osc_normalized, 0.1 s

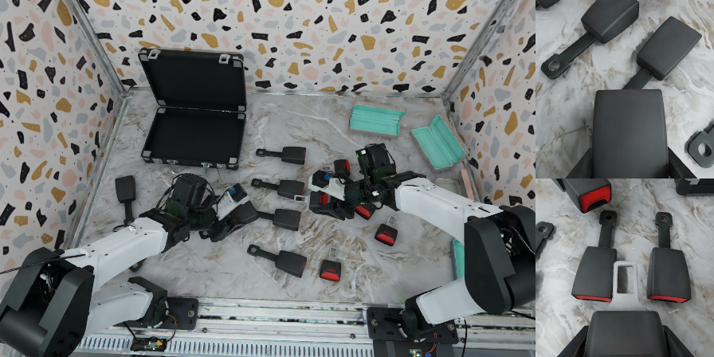R 279 -85 82, 11 72 -68, 99 -11 4, 51. L 233 127 58, 36 -62 -70, -85 -53 3, 48. Camera -94 32 823, 51 2 -86, 5 -100 0

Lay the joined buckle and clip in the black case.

[-0.008, 0.024, 0.001, 0.000, 0.003, 0.084, 0.77, -0.014, -0.024, 0.000, 0.001, 0.005, -0.094, 0.88]
